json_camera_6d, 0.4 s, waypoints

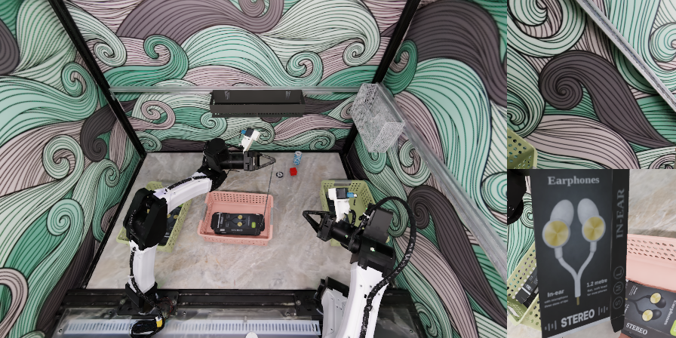R 161 135 647, -73 -31 61, 62 7 78, 3. L 62 -28 738, 99 -1 -14, -14 1 -99, 58. Camera 883, -1 -65 -76
{"right": {"position": [0.161, 0.135, 0.647], "rotation": [0.286, -0.948, -0.137, 0.616, 0.073, 0.784], "gripper": 0.003}, "left": {"position": [0.062, -0.028, 0.738], "rotation": [-0.009, -1.000, -0.012, -0.142, 0.014, -0.990], "gripper": 0.058}}

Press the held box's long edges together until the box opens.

{"right": {"position": [0.158, 0.129, 0.646], "rotation": [0.294, -0.946, -0.135, 0.553, 0.053, 0.831], "gripper": 0.003}, "left": {"position": [0.062, -0.027, 0.738], "rotation": [-0.015, -1.000, -0.010, -0.135, 0.012, -0.991], "gripper": 0.051}}
